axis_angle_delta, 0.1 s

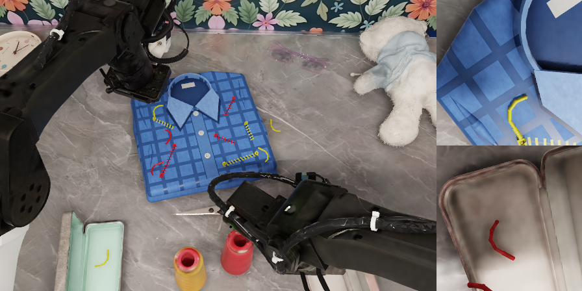R 194 -163 57, 22 -32 -92, -11 -95 30, 2. L 484 124 95, 24 -8 -97, -35 -94 -1, 14. Camera 1 -3 702, 52 -1 -85, 0 -100 1

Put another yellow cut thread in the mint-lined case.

right position: -0.6 -0.9 -0.1; rotation: -0.95 0.02 -0.32 1.7; gripper: 0.0
left position: 0.1 0.2 -0.5; rotation: -0.12 0.95 -0.28 0.5; gripper: 1.4
